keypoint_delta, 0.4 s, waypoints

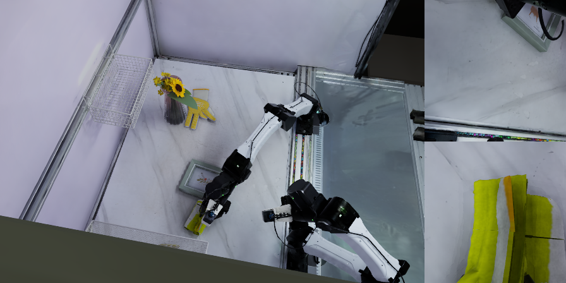R -23 1237 481, -45 79 -42, -86 -26 43, 32. L 217 1073 438, -43 83 37, -13 -46 88, 0. Camera 1264, 0 84 55, 100 0 0

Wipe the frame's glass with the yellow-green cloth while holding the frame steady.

R501501499523505487481494508 L500500500501500501501500501
